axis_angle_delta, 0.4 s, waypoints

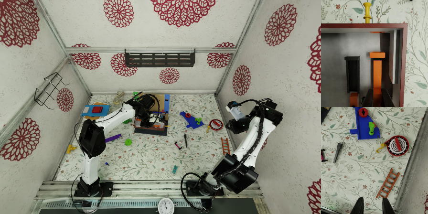R 245 -429 272, 47 16 -87, 34 -94 0, 21. L 348 -8 128, 11 -34 -93, -98 13 -16, 9. Camera -130 -64 879, 64 0 -77, -1 -100 0

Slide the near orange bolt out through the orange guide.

right position: 0.0 0.1 0.0; rotation: 0.90 -0.20 0.39 0.3; gripper: 2.2
left position: 0.1 -0.4 0.0; rotation: -0.40 -0.91 -0.09 0.1; gripper: 0.0
